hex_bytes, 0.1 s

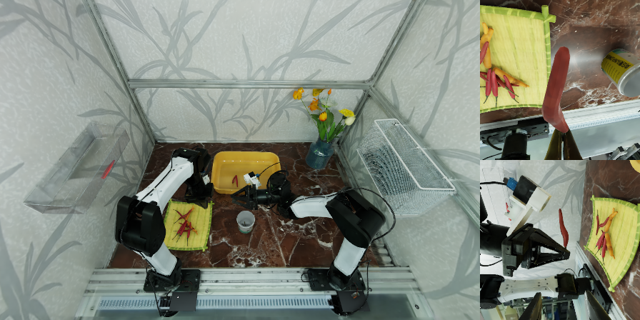R -18 690 381, -99 12 -1, 12 99 2, 39. L -134 705 360, 17 96 -20, 99 -17 2, 2. Camera 868, 0 76 64, 100 0 0

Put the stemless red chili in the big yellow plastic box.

8297FC8AB7FD7FE7B197F800800800800800800FFF
